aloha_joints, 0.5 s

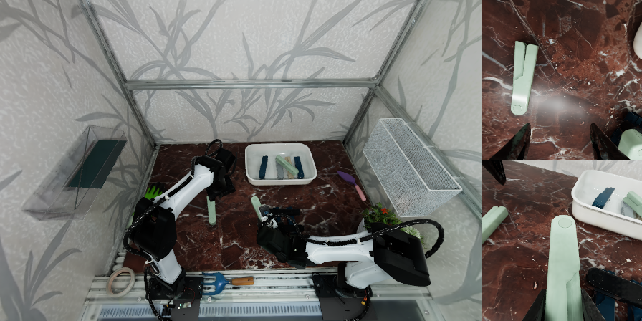R joints 72 83 34 7 46 27, 220 -28 104, 84 26 -48, 35 -93 10, 29. L joints -28 98 84 -64 -1 -51, 315 138 138, 17 -7 -98, 38 -92 13, 59. Camera -121 61 882, 64 0 -77, -1 -100 -1
[-0.491, 1.714, 1.461, -1.118, -0.010, -0.893, 0.63, 1.248, 1.457, 0.591, 0.119, 0.801, 0.466, 0.31]

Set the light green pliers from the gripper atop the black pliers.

[-0.449, 1.612, 1.184, -0.894, -0.143, -0.661, 0.63, 1.204, 1.141, 0.480, -0.243, 0.906, 0.739, 0.27]
